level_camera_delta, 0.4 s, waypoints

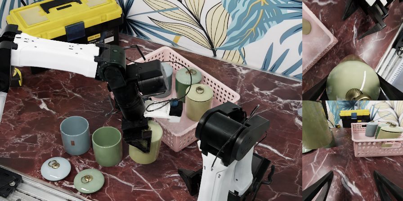R 106 1018 875, -59 26 76, 79 2 61, 89. L -22 918 880, 28 96 0, -3 1 -100, 79. Camera 1060, -1 67 74, 100 1 0

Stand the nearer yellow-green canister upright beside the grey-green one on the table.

R500500500500500500501 L518534499497516488459
